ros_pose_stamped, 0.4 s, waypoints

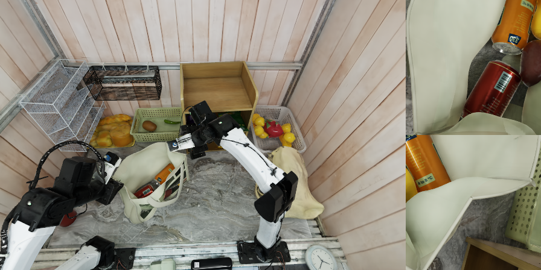R 342 -8 273, 30 54 -79, 81 30 51, 86. L 188 235 266, 58 -20 -79, -42 -90 -8, 40. Camera -119 -55 879, 64 -3 -77, -4 -100 0
right_pose: {position: {x: 0.3418, y: -0.0079, z: 0.2734}, orientation: {x: -0.496, y: -0.805, z: -0.325, w: 0.014}}
right_gripper: {position: 0.0860}
left_pose: {position: {x: 0.1878, y: 0.2351, z: 0.2655}, orientation: {x: 0.921, y: -0.219, z: 0.322, w: 0.032}}
left_gripper: {position: 0.0402}

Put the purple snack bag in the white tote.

right_pose: {position: {x: 0.3829, y: -0.0636, z: 0.2854}, orientation: {x: -0.493, y: -0.752, z: -0.422, w: -0.115}}
right_gripper: {position: 0.0907}
left_pose: {position: {x: 0.2274, y: 0.2636, z: 0.2875}, orientation: {x: 0.904, y: -0.147, z: 0.401, w: 0.032}}
left_gripper: {position: 0.0403}
